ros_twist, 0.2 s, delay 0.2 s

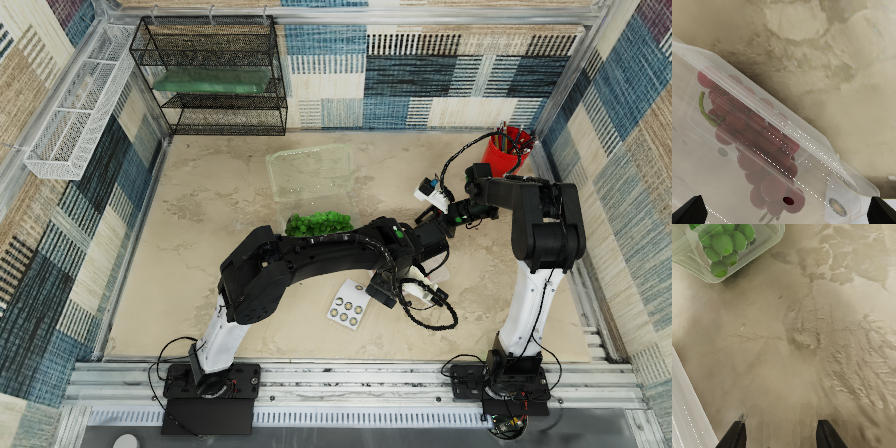R 378 -171 39, 7 78 -62, 90 -32 -30, 39. L 204 -92 85, 20 -13 -97, -80 54 -24, 89. Camera -186 28 925, 54 2 -84, 1 -100 -1

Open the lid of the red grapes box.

right_twist: {linear: {x: -0.005, y: -0.001, z: -0.005}, angular: {x: -0.02, y: 0.02, z: -0.02}}
right_gripper: {position: 0.038}
left_twist: {linear: {x: 0.018, y: -0.016, z: -0.005}, angular: {x: 0.01, y: 0.01, z: 0.00}}
left_gripper: {position: 0.090}
